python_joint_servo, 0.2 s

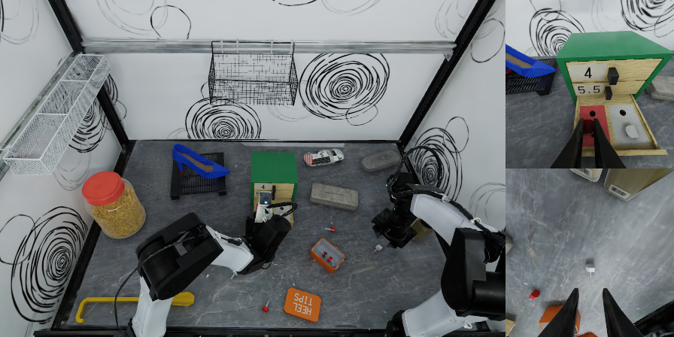R joints -7 91 58 -54 3 48, 274 -344 70, 5 -7 -100, -81 -59 0, 34. L joints -53 113 50 30 -48 -23, 366 19 83, 93 -2 -36, -4 -100 -4, 15. Camera -117 58 861, 64 -1 -76, 0 -100 1
right.servo_j([-0.126, 1.586, 1.009, -0.941, 0.046, 0.831])
right.gripper.move(0.034)
left.servo_j([-0.931, 1.972, 0.875, 0.526, -0.835, -0.401])
left.gripper.move(0.015)

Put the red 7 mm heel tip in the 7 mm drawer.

left.servo_j([-0.937, 2.004, 0.871, 0.610, -0.857, -0.405])
left.gripper.move(0.000)
